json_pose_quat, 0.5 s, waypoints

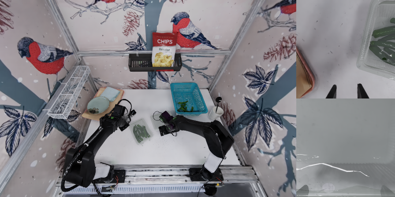R 287 -92 28, 24 5 -97, 26 -96 1, 90. L 316 223 120, 46 -9 -88, -73 -61 -32, 27. Camera -107 60 898, 64 -1 -77, -2 -100 0
{"right": {"position": [0.287, -0.092, 0.028], "rotation": [0.011, -0.984, -0.132, -0.122], "gripper": 0.090}, "left": {"position": [0.316, 0.223, 0.120], "rotation": [0.066, -0.866, 0.437, -0.235], "gripper": 0.027}}

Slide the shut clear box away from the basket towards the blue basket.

{"right": {"position": [0.361, -0.068, 0.031], "rotation": [0.019, -0.980, -0.154, -0.128]}, "left": {"position": [0.368, 0.274, 0.116], "rotation": [0.206, -0.888, 0.362, -0.196], "gripper": 0.028}}
